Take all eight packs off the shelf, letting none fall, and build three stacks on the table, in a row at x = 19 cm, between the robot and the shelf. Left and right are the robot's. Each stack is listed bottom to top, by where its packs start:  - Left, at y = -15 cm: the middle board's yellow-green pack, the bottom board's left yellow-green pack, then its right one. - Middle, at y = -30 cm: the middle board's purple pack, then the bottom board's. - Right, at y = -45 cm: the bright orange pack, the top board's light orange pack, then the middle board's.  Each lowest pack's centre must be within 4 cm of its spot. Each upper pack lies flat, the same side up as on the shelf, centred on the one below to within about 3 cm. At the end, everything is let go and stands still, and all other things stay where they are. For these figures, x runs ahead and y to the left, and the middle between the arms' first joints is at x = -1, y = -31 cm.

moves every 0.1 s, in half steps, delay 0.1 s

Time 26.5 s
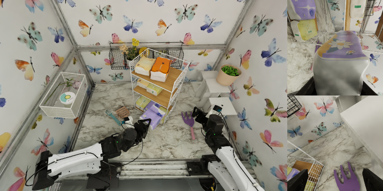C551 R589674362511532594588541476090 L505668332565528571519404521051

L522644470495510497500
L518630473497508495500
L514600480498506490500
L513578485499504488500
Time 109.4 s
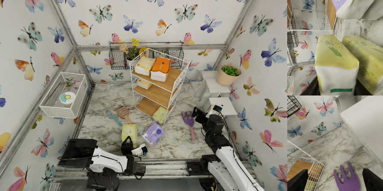C551 R589674362511532594588541476090 L472702323497533594507594467041

L486488510516504517500
L486482510517504519500
L484480510517504521500
L484478510517504521500
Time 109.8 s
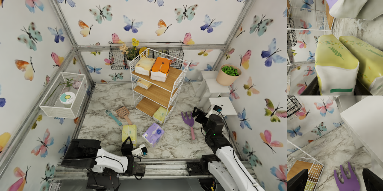C551 R589674362511532594588541476090 L472703323497533594510594467041

L484476510518504522500
L483478508518504522500
L485480508515504521500
L487484505510502516500
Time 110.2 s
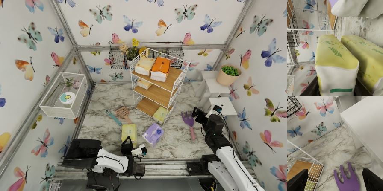C551 R589674362511532594588541476090 L471702324497529596506595471041

L493488504506502509500
L494494501
hold
hold
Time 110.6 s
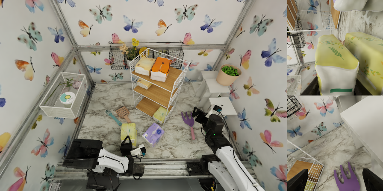C551 R589674362511532594588541476090 L470701325497525597500597475041

hold
hold
hold
L509500494496498499500
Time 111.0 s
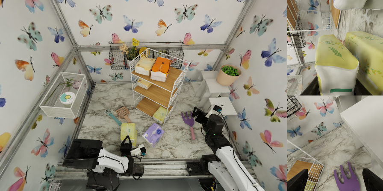C551 R589674362511532594588541476090 L470700325497525597499597475041

L518498488492498502500
L515508492483500506514
L507520496473500508505
L504516501463500507515
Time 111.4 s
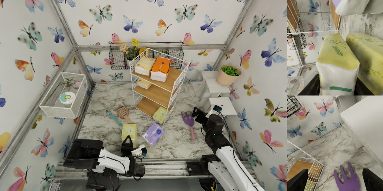C551 R589674362511532594588541476090 L472699324497526596497596474048

L511508502455500502510
L507508496450502504519
L506510490446504507512
L504510483443500501513
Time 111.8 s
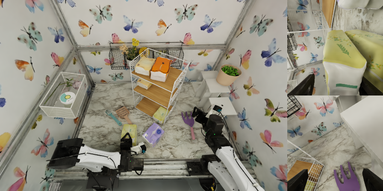C551 R589674362511532594588541476090 L470698325495544590497590456071

L499510478442496497507
L500504457458494496500
L502498438472494494500
L505474443489498496500
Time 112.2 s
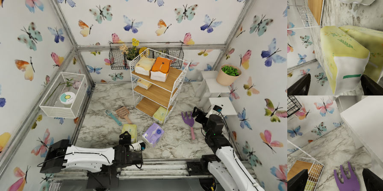C551 R589674362511532594588541476090 L469697323493558581499581442078

L500452459500496498500
L502422475505496495494
L510404481509498496494
L530416495506504484488
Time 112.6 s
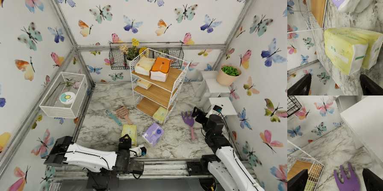C551 R589674362511532594588541476090 L471688316496557582497582443074

L545438508504508474489
L547478524501512469488
L553502533497514464494
L560516535493518461493
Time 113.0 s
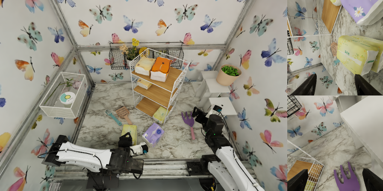C551 R589674362511532594588541476090 L475680319507554584506584446057

L571520532488522460495
L586512531484528452492
L596506531485534446494
L605500534483540438490
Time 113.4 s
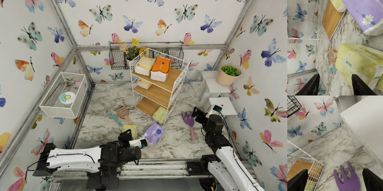C551 R589674362511532594588541476090 L476684326515555582515581443049

L612494539484544432493
L615488542481544429490
L616484544482546426493
L617478544477546423489
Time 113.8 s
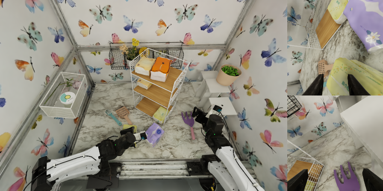C551 R589674362511532594588541476090 L482689334532558575530569434036

L616478546476546424492
L617466552473548422488
L619452558473548420492
L616448563469548421488
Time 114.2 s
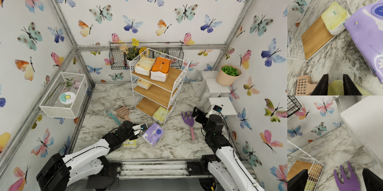C551 R589674362511532594588541476090 L489698344550562560539546420021

L618442571465546424491
L613462568465542432492
L603486560466540442500
L591512544477532454495
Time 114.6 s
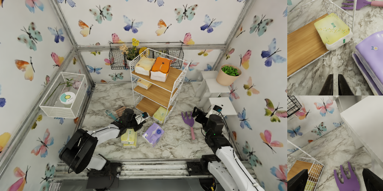C551 R589674362511532594588541476090 L502703357572560536538510408004

L580524541489524464500
L563516524499518471500
L551502517505516476500
L544474512509516477500
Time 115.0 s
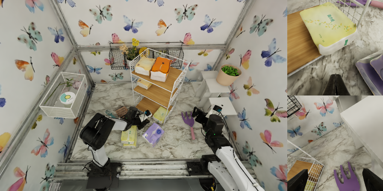C551 R589674362511532594588541476090 L507715361575560527536497407000

L539466509511516479500
L536464506509514479500
L534464504509514479500
L533466502508514482500
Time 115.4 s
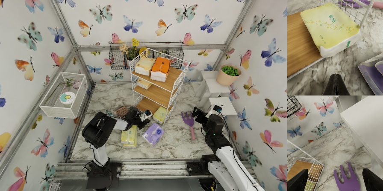C551 R589674362511532594588541476090 L507715362576559528536498407000

L533468502508516482500
L529470501508514484500
L524474498507512486500
L516480496504508491500
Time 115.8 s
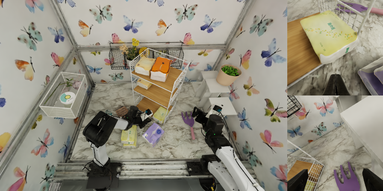C551 R589674362511532594588541476090 L510712363580554526532498405000

L510488498502506493500
L504496499
hold
L496504501
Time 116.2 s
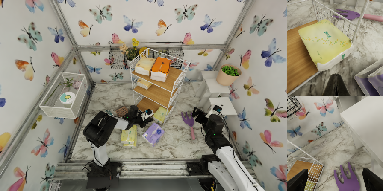C551 R589674362511532594588541476090 L512710362583550524529499404000

L496504501
L496504501
L496504501
L496504501
L496504501
L496504501
L496504501
L499518494494504510500
L499532488490510519500
L508534500489514523500
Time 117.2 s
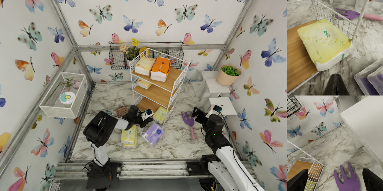C551 R589674362511532594588541476090 L512711362582553522528497404000

L517532510492516527500
L528522514494512520500
L533514509495508514500
L518506516499500504500
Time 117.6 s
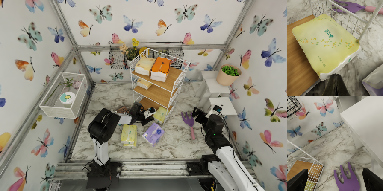C551 R589674362511532594588541476090 L516713366579559516522497403000

L504498534501496498500
L494496543503492495500
L493492549502492493500
L490490554504490493500
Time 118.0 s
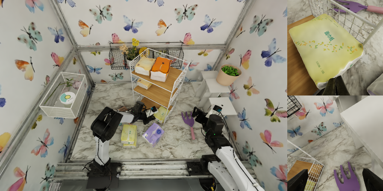C551 R589674362511532594588541476090 L518714368579559516523497403000

L491488556504492491500
L491488556506492490500
L492488553506492490500
L492488553506492492500
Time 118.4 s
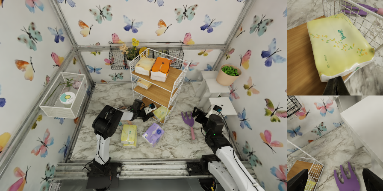C551 R589674362511532594588541476090 L516715377580557521528496404000

L492486553504492493500
L492486553504492493500
L492486551504492493500
L492490545504494493500
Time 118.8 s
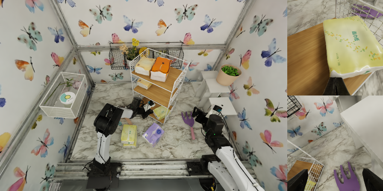C551 R589674362511532594588541476090 L515714383580555525532497405000

L492492537504496493500
L484498512503498495510
L475500490502502500510
L464492478502502500526
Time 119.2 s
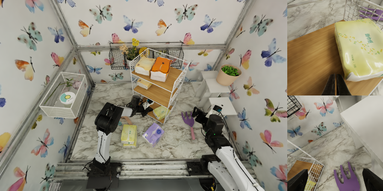C551 R589674362511532594588541476090 L513715388580553528535497406009

L454486472502500500519
L469468474505494497524
L487462479508488498515
L501464479507486496520
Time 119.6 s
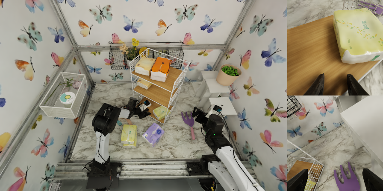C551 R589674362511532594588541476090 L507716383579555528537495407042

L502468483508484498513
L507472480508484498519
L506472480510482498513
L507464488511482495519
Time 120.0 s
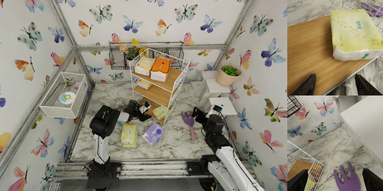C551 R589674362511532594588541476090 L507716379577555532542495409064

L511456493513484495513
L511456493513486495516
L509462487511490495510
L504472491508492498505
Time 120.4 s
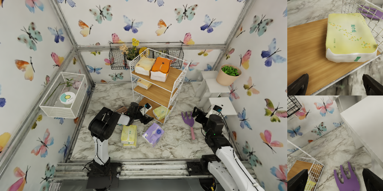C551 R589674362511532594588541476090 L509714376576553538547496412089

L501476498508494498500
L499476502508496498500
L499476502508496498500
L500476500508498498500
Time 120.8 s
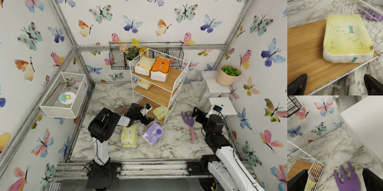C551 R589674362511532594588541476090 L510714375575553539548496413089

L500476500508498498500
L500478500506498499500
L502486500
hold
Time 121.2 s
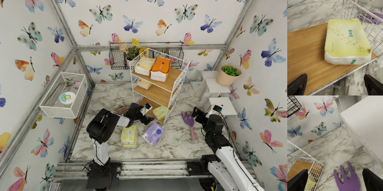C551 R589674362511532594588541476090 L509711375575552541549498413089

hold
L500504498
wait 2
L506500492498512500500
L514500482499524502500
L522500478497532503500
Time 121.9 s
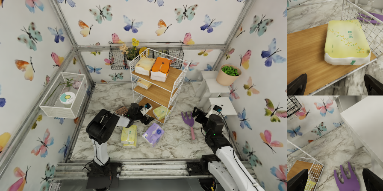C551 R589674362511532594588541476090 L510711374576552540547498412089

L526498479499534502500
L535502500499522502500
L539514515497508503500
L544516522496500501500
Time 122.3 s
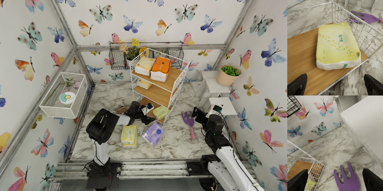C551 R589674362511532594588541476090 L513708374579551533539500408089

L544518520498496500500
L535516518498490500500
L532514523500488500500
L531514527500490498500
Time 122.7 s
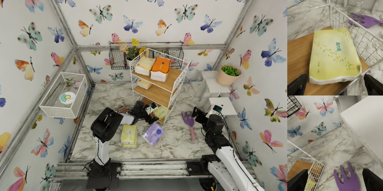C551 R589674362511532594588541476090 L521709375579552534540500408089

L534518529500492500500
L532522529498492500500
L533524527498494500500
L528526522496494501500
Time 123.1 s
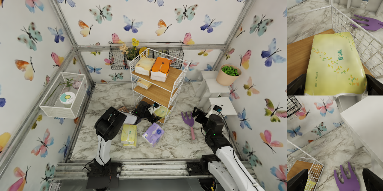C551 R589674362511532594588541476090 L525711377578551536542500409089

L525530517497496503500
L515526513497496503494
L511520512499498502494
L505516511498498500488
